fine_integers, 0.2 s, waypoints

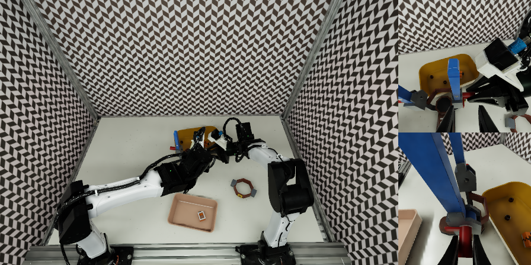R 373 -93 155, 12 91 -40, 98 -18 -11, 14. L 322 -61 246, 87 -24 -44, -25 -97 3, 28. Camera -114 -56 892, 63 0 -77, -1 -100 -1
37276,-9279,15497,-16867,-13059,-9967,1424,32247,-6069,24557,25196,-3023,15712,2766

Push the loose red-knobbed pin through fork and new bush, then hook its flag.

37420,-9167,15424,-16369,-14535,-11228,0,30062,-4544,25553,25797,-2802,15710,2806
